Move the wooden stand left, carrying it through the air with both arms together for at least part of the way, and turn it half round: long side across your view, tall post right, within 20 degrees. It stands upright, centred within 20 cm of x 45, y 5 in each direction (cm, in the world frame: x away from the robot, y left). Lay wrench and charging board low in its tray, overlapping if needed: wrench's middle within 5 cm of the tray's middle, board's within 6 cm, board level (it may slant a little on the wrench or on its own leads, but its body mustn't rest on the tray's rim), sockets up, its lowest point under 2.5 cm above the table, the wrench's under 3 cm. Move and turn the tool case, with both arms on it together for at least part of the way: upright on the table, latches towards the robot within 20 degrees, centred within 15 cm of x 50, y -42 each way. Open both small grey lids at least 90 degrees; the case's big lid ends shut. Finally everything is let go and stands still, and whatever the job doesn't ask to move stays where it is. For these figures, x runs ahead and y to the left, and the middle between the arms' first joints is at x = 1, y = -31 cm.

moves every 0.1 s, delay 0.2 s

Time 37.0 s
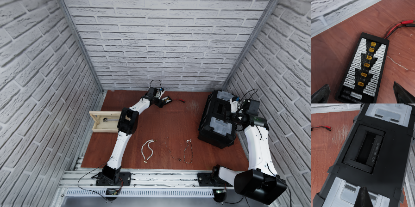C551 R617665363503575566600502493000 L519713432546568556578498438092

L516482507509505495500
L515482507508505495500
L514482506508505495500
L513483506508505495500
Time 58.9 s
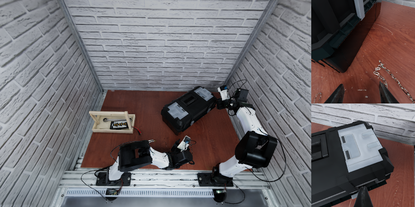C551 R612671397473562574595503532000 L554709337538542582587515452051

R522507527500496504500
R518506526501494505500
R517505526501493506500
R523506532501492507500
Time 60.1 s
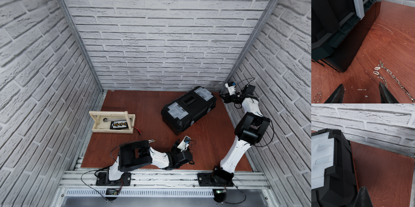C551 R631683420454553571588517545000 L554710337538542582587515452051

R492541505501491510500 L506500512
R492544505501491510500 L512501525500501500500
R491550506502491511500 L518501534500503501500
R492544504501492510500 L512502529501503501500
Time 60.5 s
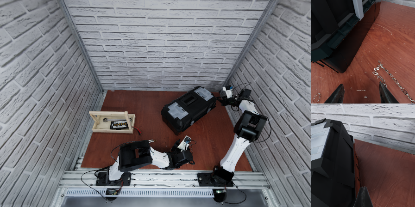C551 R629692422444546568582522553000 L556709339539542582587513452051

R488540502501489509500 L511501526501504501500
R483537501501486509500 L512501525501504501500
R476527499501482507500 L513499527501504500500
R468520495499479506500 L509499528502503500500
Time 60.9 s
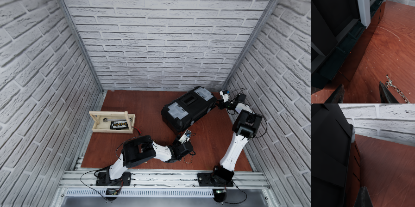C551 R627705423435541564575527560000 L559711349539543581586514451051

R466512487498484505500 L491499527502500501500
R465508481498490505500 L477499526503497502500
R471509479496495505500 L472499525504494502500
R477500482499498503500 L459498528504492502500
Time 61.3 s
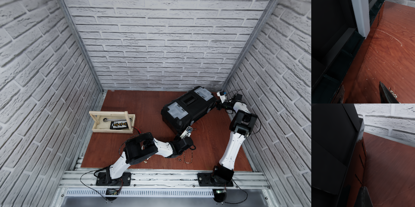C551 R621710422425538554565528571000 L561712355541544580585513449051

R476489486502499501500 L455493527504492501500
R475486487503499501500 L455488524505493500500
R473487488503500501500 L456483527505495498500
R473489489503501500500 L457480528505496497500
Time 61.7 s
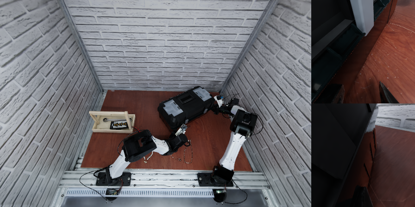C551 R616713415425538554565527571000 L549715362534546582587517454051

R478491491 L467480522505498497500
R477492492502502500500 L468480523505499496500
R477493492502503499500 L469480523505500496500
R479494493502502499500 L474482519505500496500
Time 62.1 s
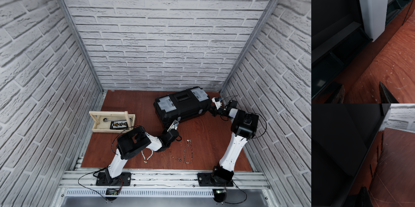C551 R611711411427537557567523571000 L538714369531545584589517458051

R476493494502502499500 L471481524505499497500
R475494495502502498500 L470481526505500497500
R478495494 L475481522505501497500
R475495494502502499500 L473481525505500497500
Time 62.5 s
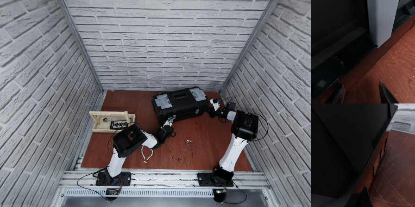C551 R607711408430537561570519569000 L529714375531545584590516459051

R475495494503503498500 L474481527506501497500
R478495495502503499500 L479481521506502497500
R476494496502502498500 L477480526506502497500
R474494498503503498500 L477480528506502497500
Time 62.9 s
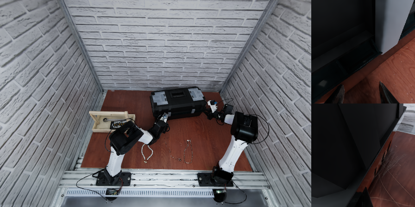C551 R601711405433538564573514567000 L520713383529545584591515461051

R478495497503503498500 L481481524506502497500
R498494500502502499500 L488481503505503498500
R520493505501503499500 L498482481504505498500
R537493506501504499500 L500484465503506499500
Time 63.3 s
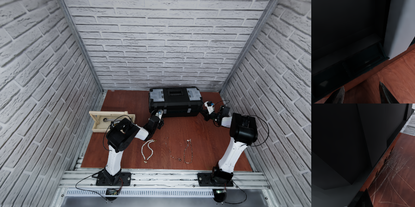C551 R596711403435538567574510566000 L513713390529545584591514461051

R533494506501503499500 L502484470503506498500
R523487505503498495500 L497468479501505497460
R511483503505492491500 L490453487498504496460
R504473504508487487500 L483438490495504496468
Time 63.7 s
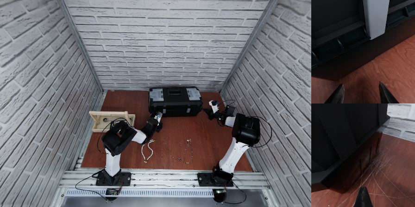C551 R607708405440537571578506562000 L513711381533546582589514457033

R501465504510485484500 L477435494492503496488
R501460502511484482500 L476442497489503498500
R499459500512484482500 L478449496486505499500
R497462499511484482500 L476463502485508501500
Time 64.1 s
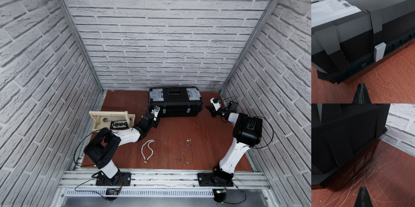C551 R609699408437539568569488571000 L507688382537544582589507456000

R496467497510484482500 L473473509486510502500
R495474497509485484500 L473488517488512503500
R494478496508486486500 L477499520491514504500
R494483495506487488500 L483507521493516504500
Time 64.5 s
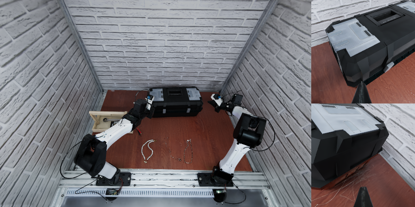C551 R610688411436542564554464576000 L497673389540551576589501453000

R493485496505488489500 L485508521494517504500
R493488497505489490500 L488501520497516503500
R493494497503491491500 L490494519499515502500
R493499497501492493500 L493494514500514501500
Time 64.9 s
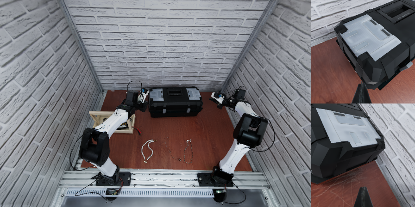C551 R610680411435544562539449577000 L489675398544559568584499446000

R494502498499494495500 L497496508500512501500
R493500500501493493500 L500499501500509501500
R493500501502491491500 L504499497501507500500
R493501502502491490500 L504498497501505500500
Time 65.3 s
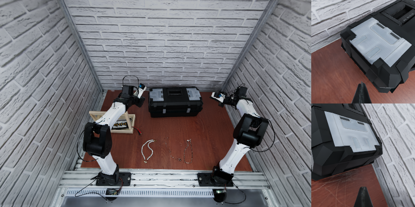C551 R610677411434545561530442576000 L486674404549560563579499439000

R494506501500493493500 L503497498502504500500
R495511499498494494500 L502497499502503500500
R495512500498494494500 L502496499502503500500
R495508502499494492500 L502496500502503500500
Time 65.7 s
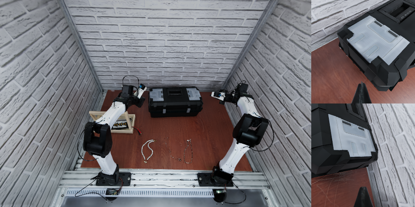C551 R609673411434546559518433572000 L487675403550560562578499438000

R494506502500494492500 L501497500
R495508501498495494500 L500497500
R496512500496497496500 L500497501
R498515500494498498500 L499498501
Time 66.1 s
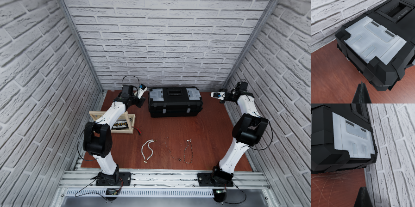C551 R608670412434548558508428569000 L487674402552560561576499435000

R497516499493499500500 L499498501
R497515500494500500500 L500498501
R497514500494500501500 L500498501
R498512500495500501500
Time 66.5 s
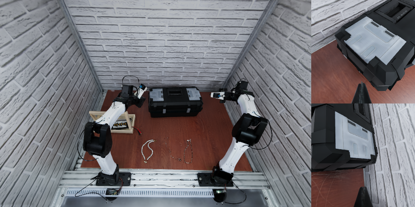C551 R608671412434549557506428569000 L487674403552560561576500435000

R499509500496500501500
R500503500
R500498500
R500496500
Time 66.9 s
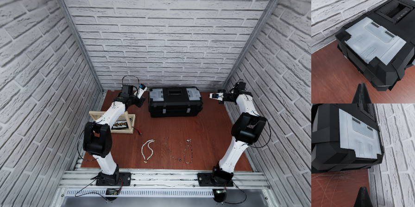C551 R608675412434552554506432573000 L487674403552560561576500435000

R500498500
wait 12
R493507507 L502506513
R485514514500501500500 L504512525
R479523519 L507519536500501500500
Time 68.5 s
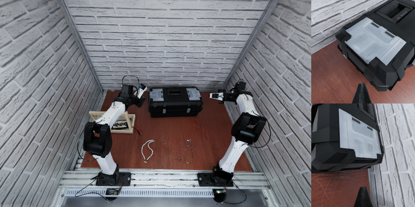C551 R608674413434552555506431572000 L487673403552559561576500435000

R478530522498503500500 L507527537
R483528519497504500500 L510525526
R488526516497504501500 L513519515
R490521510497504501500 L516511506
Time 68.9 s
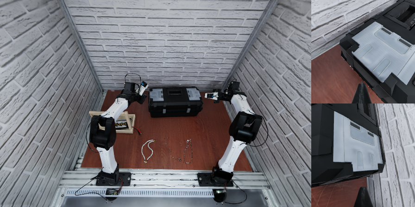C551 R599679417433551554504429571000 L489679415552559561576500435000

R491517507497504501500 L517507504
R487513504497504500500 L521504502
R484506502498503500500 L521504502
R484497500497503500500 L516497502
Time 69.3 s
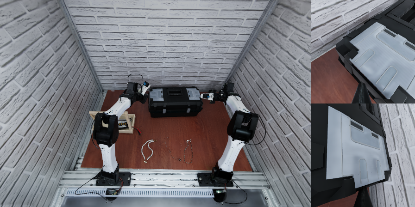C551 R596682420434551555505429571000 L494680416553558562575501434000

R481488497496501501500 L517489500497501499500
R480480496496500501500 L518483497497503499500
R479473495496499502500 L517483494496503499500
R477469494497499502500 L514491493493502500500
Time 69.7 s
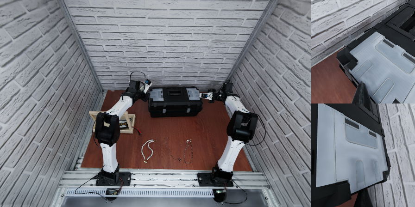C551 R595681421436551557506429570000 L497673419552556565576504436000

R474465494498499503500 L514497493492501500500
R466462493499498503500 L522499494491500501500
R458459492499498503500 L528500494491500501500
R454462492500498502500 L531503495491499502500
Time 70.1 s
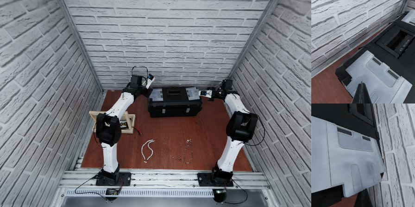C551 R592676421438553557507431572000 L502663419554554565575504434000

R462467493 L529507495491499502500
R471475496 L527514496491498502500
R475480498500504501500 L526518497491497503500
R475485499500504501500 L526523498492497503500
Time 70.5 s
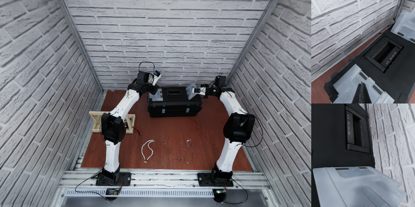C551 R576669419433553553504432573000 L513658419556554563574503433000

R475489499501504501500 L526523499493497503500
R482491499502504500500 L519524499493498502500
R490492499502504500500 L514522499494498502500
R512488496502504500500 L494518495494498502500
